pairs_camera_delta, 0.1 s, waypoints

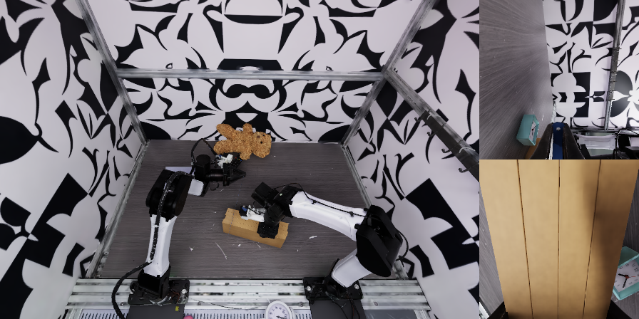R 96 263 826, -18 60 78, 26 -73 63, 65. L 14 66 948, 99 -1 13, 10 -58 -81, 11. Camera 885, 3 -64 -77

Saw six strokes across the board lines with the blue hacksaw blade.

R: position x=+0 y=+0 z=+0 rotation rx=-0.5 ry=+0.4 rz=-0.6 grip=-15 | L: position x=-23 y=+6 z=-27 rotation rx=-0.1 ry=-9.2 rz=+9.8 grip=-11
